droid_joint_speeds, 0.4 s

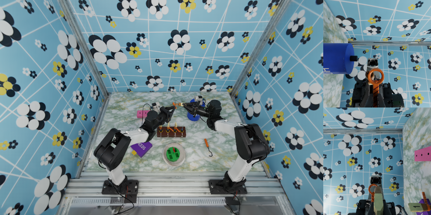R joints 12 103 55 46 -52 89, 426 -78 231, 44 90 -2, -2 -1 -100, 8. L joints -34 99 49 52 12 -91, 399 -8 238, 70 -72 2, 0 3 100, 6. Camera -116 65 884, 62 0 -78, 0 -100 -1

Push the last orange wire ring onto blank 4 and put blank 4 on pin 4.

[0.03, 0.01, 0.01, 0.00, 0.03, 0.00, 1.00, 0.00, 0.00, 0.00, 0.00, 0.00, 0.00, 1.00]
